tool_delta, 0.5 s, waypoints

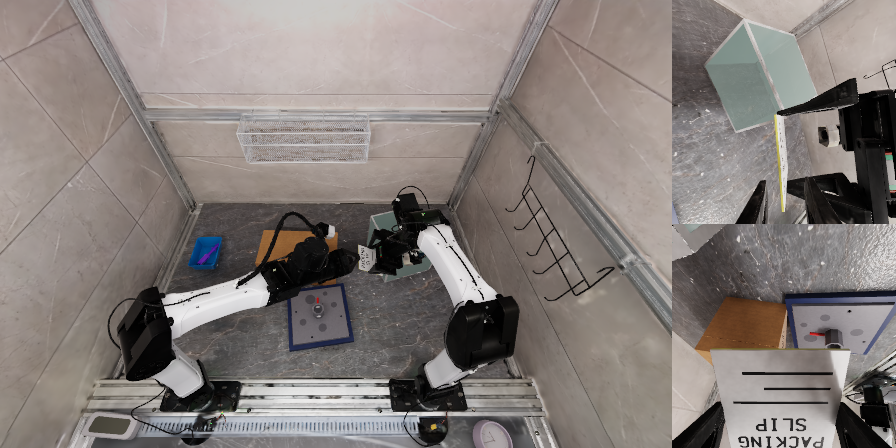R 113 684 446, -49 86 15, -2 16 -99, 75. L 52 652 424, 73 43 53, 60 -77 -19, 25. Camera 905, 1 76 65, 100 -1 0

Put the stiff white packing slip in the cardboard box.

R500500500500500500495 L499494528499500491501
